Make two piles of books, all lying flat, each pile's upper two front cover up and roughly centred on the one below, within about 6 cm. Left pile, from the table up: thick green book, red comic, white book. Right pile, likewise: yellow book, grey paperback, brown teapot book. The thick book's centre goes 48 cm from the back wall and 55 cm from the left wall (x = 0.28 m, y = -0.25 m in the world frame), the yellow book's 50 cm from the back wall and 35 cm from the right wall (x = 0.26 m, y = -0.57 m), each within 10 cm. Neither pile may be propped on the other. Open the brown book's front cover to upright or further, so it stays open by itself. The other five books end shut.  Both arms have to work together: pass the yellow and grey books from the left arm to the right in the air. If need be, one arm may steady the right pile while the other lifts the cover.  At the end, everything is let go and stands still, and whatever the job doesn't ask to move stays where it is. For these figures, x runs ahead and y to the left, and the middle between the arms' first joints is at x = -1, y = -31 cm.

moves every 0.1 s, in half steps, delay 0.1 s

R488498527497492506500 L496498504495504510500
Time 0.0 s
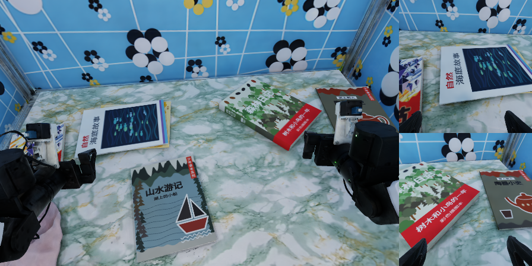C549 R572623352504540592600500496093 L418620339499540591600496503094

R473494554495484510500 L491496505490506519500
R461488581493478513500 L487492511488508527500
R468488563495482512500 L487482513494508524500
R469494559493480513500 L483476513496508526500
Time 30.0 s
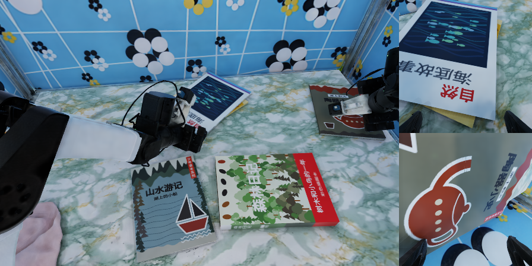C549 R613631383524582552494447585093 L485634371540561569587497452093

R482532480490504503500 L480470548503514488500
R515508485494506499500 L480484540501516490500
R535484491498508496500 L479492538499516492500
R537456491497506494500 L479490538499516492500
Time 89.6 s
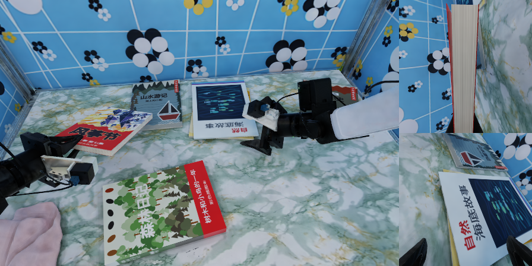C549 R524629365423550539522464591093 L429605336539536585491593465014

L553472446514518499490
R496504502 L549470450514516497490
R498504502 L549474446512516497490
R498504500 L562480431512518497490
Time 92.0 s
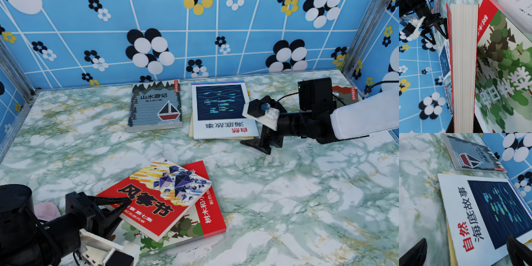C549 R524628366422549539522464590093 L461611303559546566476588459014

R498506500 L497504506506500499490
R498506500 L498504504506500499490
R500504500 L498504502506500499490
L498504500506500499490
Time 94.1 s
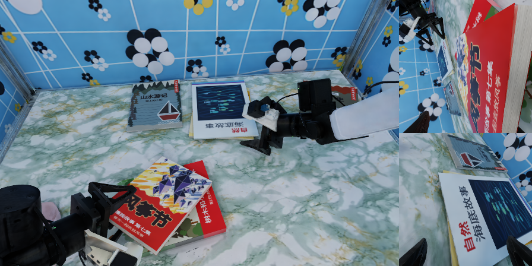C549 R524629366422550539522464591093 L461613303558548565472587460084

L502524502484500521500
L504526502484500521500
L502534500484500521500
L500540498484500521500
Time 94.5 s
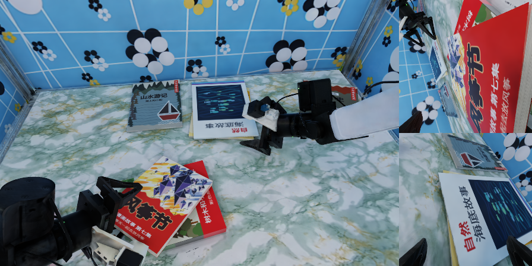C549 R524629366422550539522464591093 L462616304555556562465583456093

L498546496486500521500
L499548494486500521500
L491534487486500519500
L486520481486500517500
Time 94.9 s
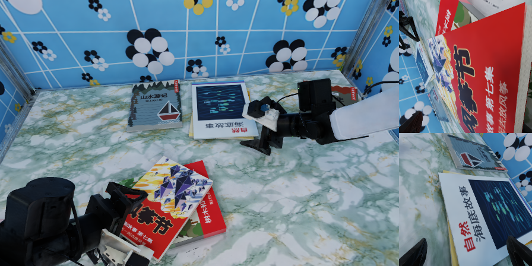C549 R524629366422550539522464591093 L463623303550565558458576451093

L482512474484500517500
L479514466480500518500
L477514462478500520500
L477514460478500520500
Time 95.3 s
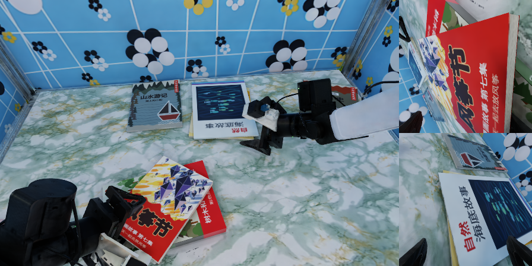C549 R524629366422550539522464591093 L461624300547569555454572448093

L481486466482500517500
L484462473485500513500
L484474474463464487500
L483504470439430464500
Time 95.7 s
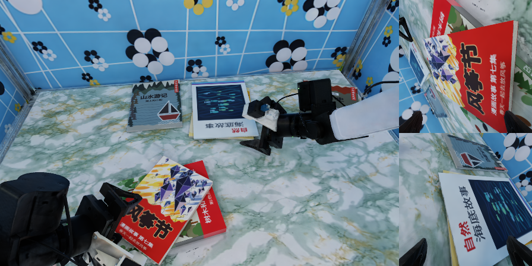C549 R524629366422550539522464591093 L460617300545570555454571447093

L481532466419402445500
L483534470412386432500
L486528475410378426500
L488526477410372424500
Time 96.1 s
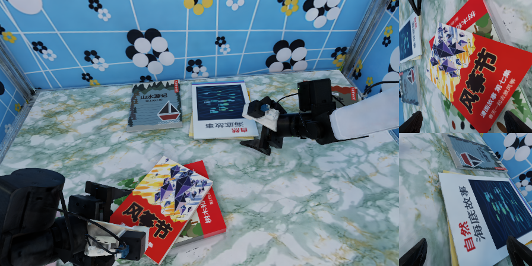C549 R524629366422550539522464591093 L459616299544572553501559419093

L488524479409370422500
L488524479411370422500
L488522481411370422500
L488522481411370422500
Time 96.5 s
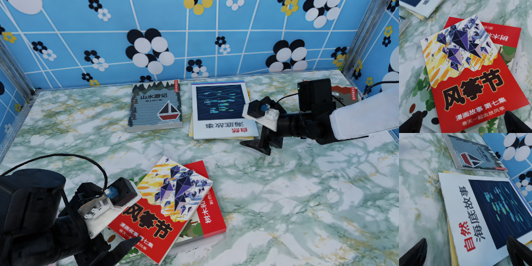C549 R524629366422550539522464591093 L458617298543574552572507431093

L488522481411370420500
L488522481411370420500
L491502485434396432500
L493482489457420446500
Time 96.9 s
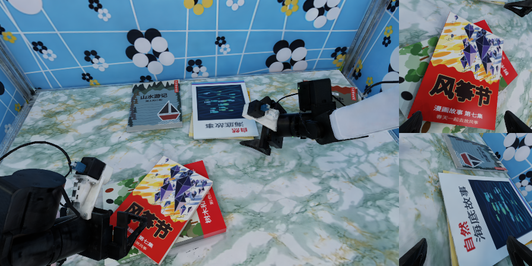C549 R524629366422549539522464591093 L458618298544574551590461479093

L493486491473448467500
L491500489479470484500
L489514489482482498500
L489516489486490505500
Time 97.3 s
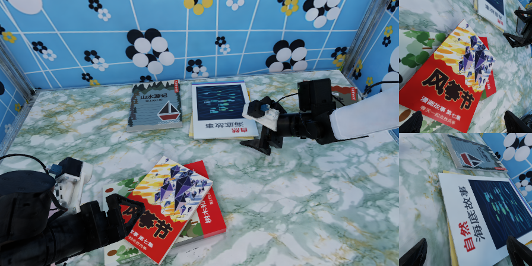C549 R524629366422549539522464591093 L459614297546570555581442505093

L489516489487492507500
L489516489489494507500
L489516489489496507500
L489516489489496509500
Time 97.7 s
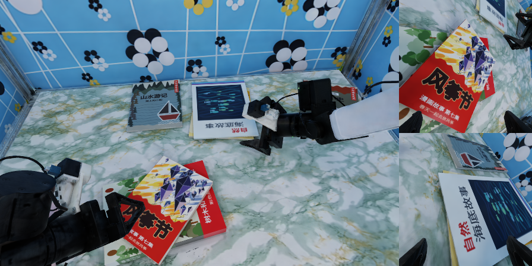C549 R524629366422549539522464591093 L459614297546570555580441508093

L489516489489496509500
L489516489489496509500
L489516491489496509500
L489516491489496509500
L489516491491498507500
L491514491491498507500
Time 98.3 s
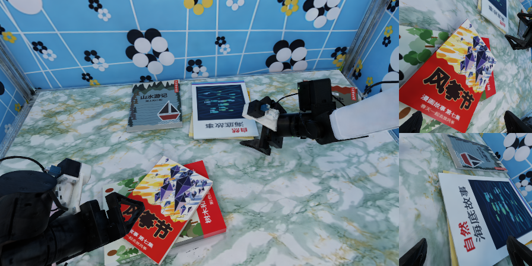C549 R524629366422549539522464591093 L459614297545570555581441509093

L491514489491498507500
L491514489491498507500
L491514491491498507500
L491512491491498507500
L491514491491498507500
L491514491491498507500
L491512491491498507500
L491512491491498507500
L491512491491498507500
L491512491491498507500
L491512491491498507500
L504504518496488496500
L520496548501478484500
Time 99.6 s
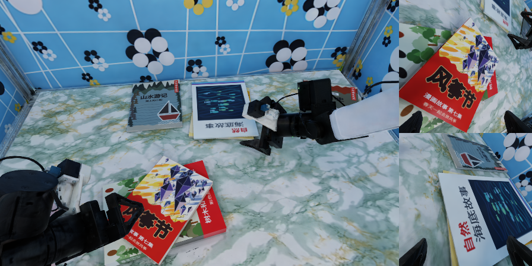C549 R524629366422549539522464591093 L458615297544572553581443511093

L522488548506478482500
L530480567510476477500
L535470579514474473500
L540468588516474473500
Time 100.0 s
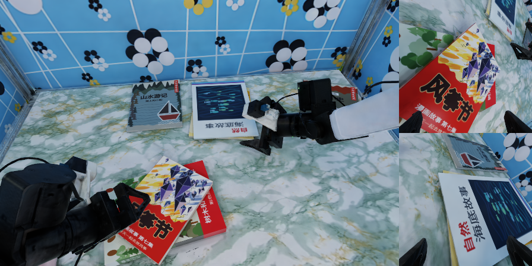C549 R524629366422549539522464591093 L461617303542572556577439520093

L544468592519472472500
L546462596521470470500
L542462594521470470500
L542462596519470468500
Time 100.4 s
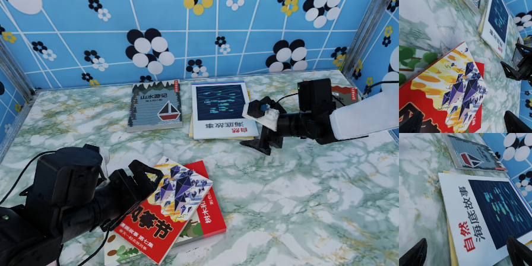C549 R524629366422549539522464591093 L467617315541566563568432528093

L539462598519470468500
L538464592519470470500
L540466590519470470500
L540466590519470470500
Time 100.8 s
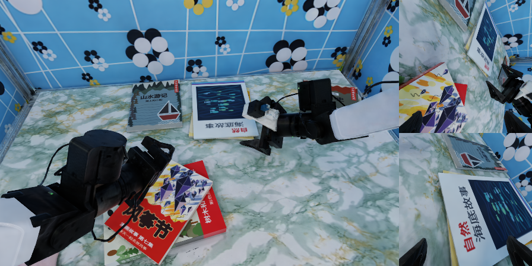C549 R524629366422549539522464591093 L473615328539558571555423533093

L537470586517472471500
L535472585515470469500
L535472585515470469500
L533476581515470471500
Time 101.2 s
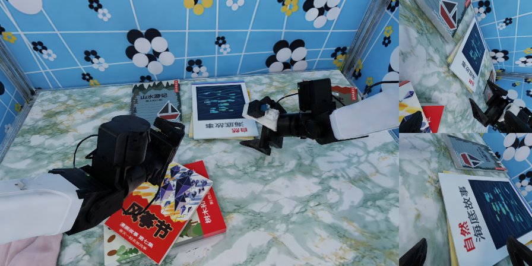C549 R524629366422549539522464591093 L480613341535550579541416535093

L533480581513470471500
L531482581513470471500
L529484577510472473500
L529488577510470473500
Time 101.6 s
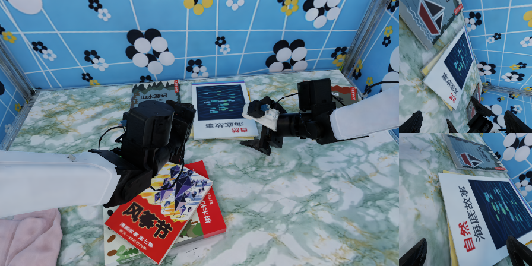C549 R524629366422549539522464591093 L486611354529542586525410535093

L528490573510472475500
L526496569508474477500
L516500548506480482500
L509516533505484486500
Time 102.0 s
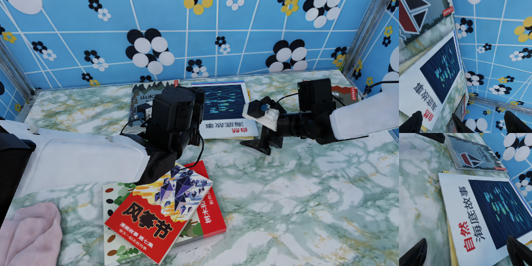C549 R524629366422549539522464591093 L492609367522534591509406533093

L504528522503486490500
L506536519503490492500
L507536515503492494500
L507524513505494494500
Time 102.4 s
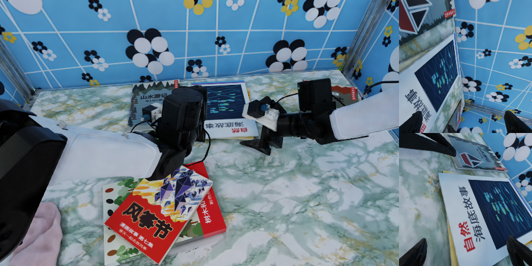C549 R524629366422549539522464591093 L492613370518533592505406533093

L507518513505494492500
L507516513505496492500
L505518510505496494500
L505522510502496496500
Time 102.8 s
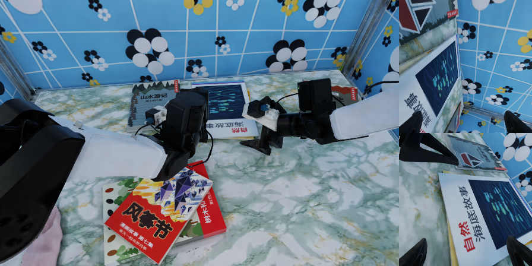C549 R524629366422549539522464591093 L493615372517532593502405532093

L503518506
L504514504
L502510502
L502508502
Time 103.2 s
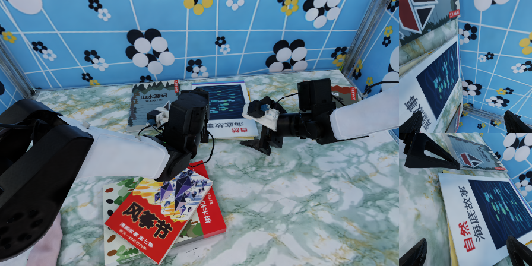C549 R524629366422549539522464591093 L493616373516532594501405532093

L504510500
L502512500
L502512500
L502512500
L502512500
L502512500
L502512500
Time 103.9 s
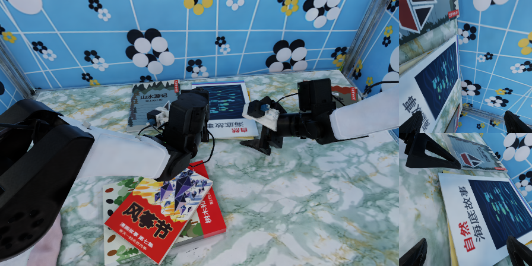C549 R524629366422549539522464591093 L494616373516531594501405531093

L502508498
hold
hold
hold
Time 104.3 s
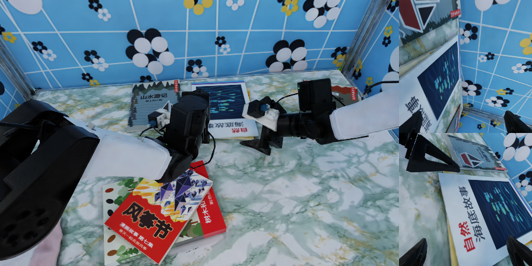C549 R524629366422549539522464591093 L494618373516531594500405531093

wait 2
R512502503
R524504504
R522512502
R516522499
R506528497
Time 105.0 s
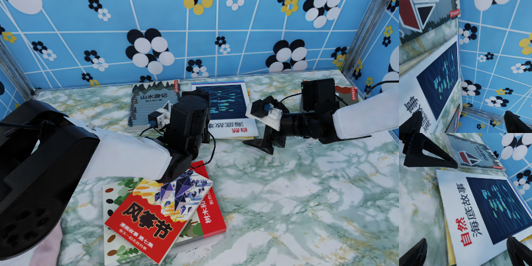C549 R526629366422549539523463590093 L494617373516531594500405531093

R500530496
R500528496
R500528496
R503528492498500500500
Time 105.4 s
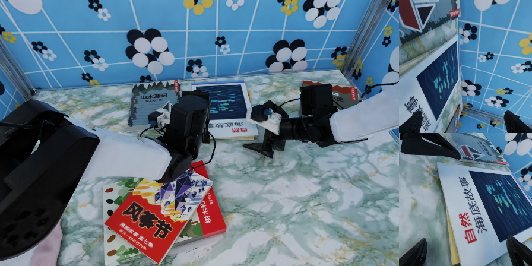C549 R527634367422550539522464591093 L494617373516531594500405531093

R507530489494502497500
R507530487492502495500
R507530485492502495500
R508530499492502495500
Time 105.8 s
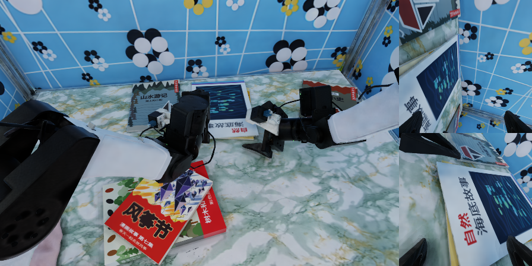C549 R526634367422548539522463590093 L494617373516531594500405531093

R507530515492502495500
R508530527492504495500
R509530533491504493500
R511532531489506493500
R513532533489506493500
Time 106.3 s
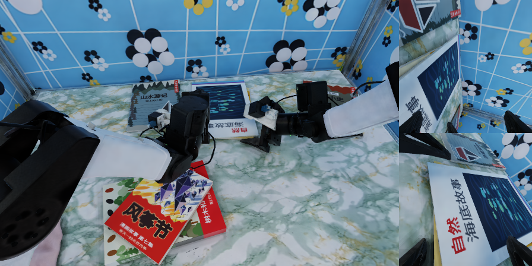C549 R525634372421547539521462590093 L494618373516531594500405531093

R515532533489506493500
R517530538491508491500
R518530542493510491500
R518530544493510489500
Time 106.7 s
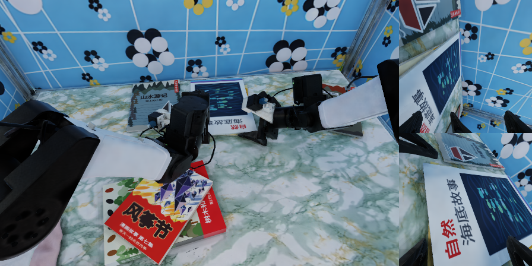C549 R524634378419547536520464591093 L494618373516531594500405531093

R520530548495510490500
R522530548495510490500
R522530546495512490500
R522530546495512490500
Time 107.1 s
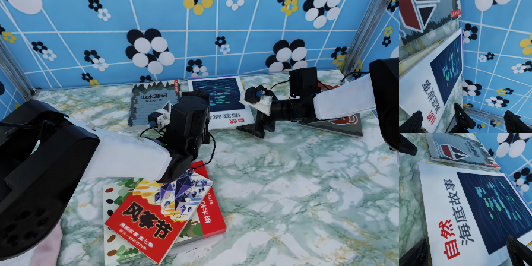C549 R524634385419547536520464591093 L494618373516531594500405531093

R526528544497514488500
R530526543501516486500
R535522539505516484500
R537520539507518485500
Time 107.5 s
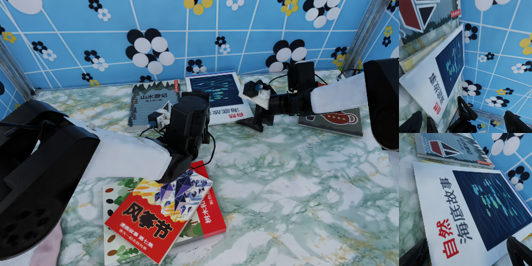C549 R524634390420547537520463591093 L494618373516531594500405531093

R535514539509516487500
R533508539511516487500
R532498541511516487500
R532486543513516487500
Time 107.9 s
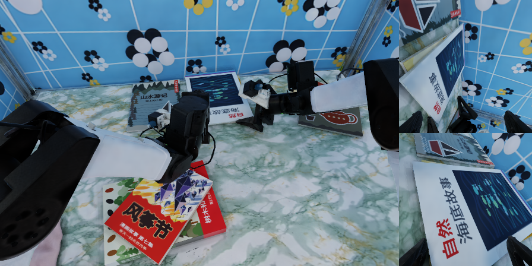C549 R524634390420547537520464591093 L494618373516531594500405531093

R530474543515516489500
R530464545517514489500
R528452547519514492500
R528442547519514492500
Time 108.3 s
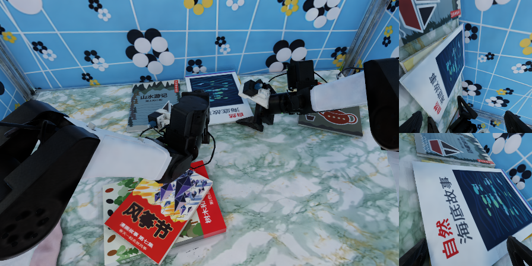C549 R524634390420548536520465591093 L494618373516531594500405531093

R526430546521514492500
R526420546521514494500
R526408546523514494500
R526398546525514494500
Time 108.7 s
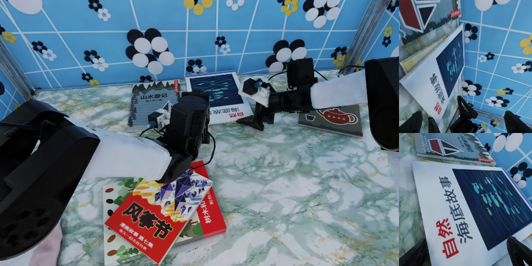C549 R524634390421550535520467592093 L494618373516531594500405531093

R526386546527512494500
R524378546527512494500
R524388546528512497500
R524400546528512497500
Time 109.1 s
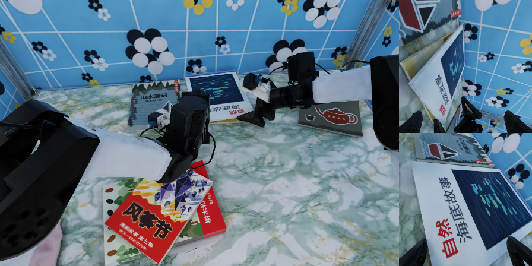C549 R524630390421551534520469593093 L494618373516531594500405531093

R524412544528512497500
R524418544529512495500
R524418544529512495500
R524418544529512495500
R524418544528512497500
R524418544528512497500
R524418544528512497500
R524418544529512495500
R524418544529512495500
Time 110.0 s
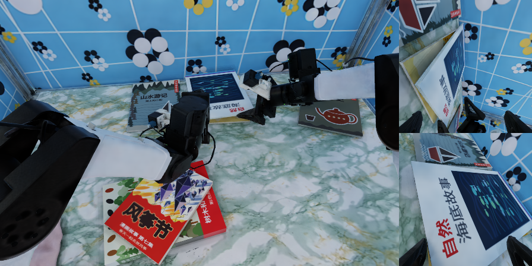C549 R524628391421551535520468593093 L494618373516531594500405531093

R524422544528512497500
R524434542526512496500
R524442542524512496500
R522442542525512494500
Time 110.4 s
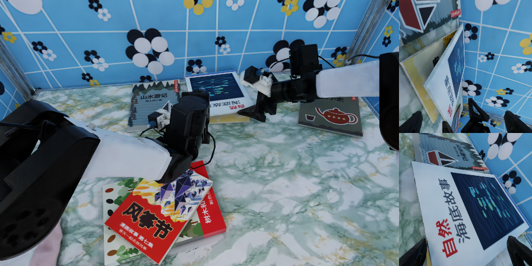C549 R524625391421550535520467592093 L494618373516531594500405531093

R524442542525512494500
R524442542525512494500 L499512506500498498500
R524442542524512496500 L499526512
R524442542524512496500 L500536522
R524442542524512496500 L501536530502498498500
R524442542525512494500 L504516543504498496500
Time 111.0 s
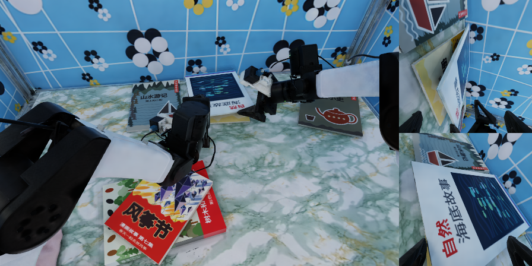C549 R524625391421550535520467592093 L494624373515533593501406533093

R524442542525512494500 L508496551507498495500
R522442542524512496500 L503486554507498495500
R524442542524512496500 L500488550507500495500
R524442542525512494500 L496498542
